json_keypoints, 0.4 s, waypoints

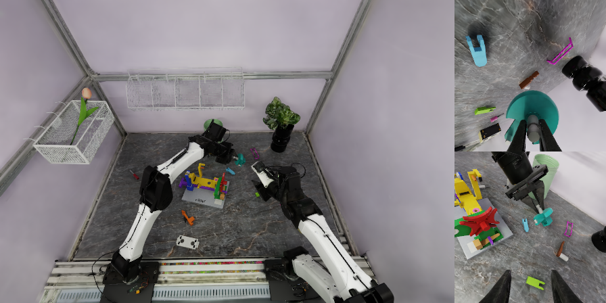R 288 -188 207, 74 43 -52, 59 -78 20, 45. L 460 -106 123, 19 -65 -73, 79 -34 51, 11. Camera -117 -55 878, 63 -1 -77, -2 -100 0
{"right": {"points": [199.1, -239.7, 269.5, 268.6, -162.8, 200.8, 307.3, -213.4, 214.1]}, "left": {"points": [436.7, -27.1, 211.0, 472.4, -111.0, 131.4, 447.6, -100.3, 115.3]}}

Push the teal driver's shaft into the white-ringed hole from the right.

{"right": {"points": [198.8, -224.0, 268.2, 276.0, -151.3, 203.2, 313.7, -198.8, 227.9]}, "left": {"points": [420.5, 24.6, 262.7, 445.0, -70.1, 192.6, 429.2, -64.2, 181.9]}}
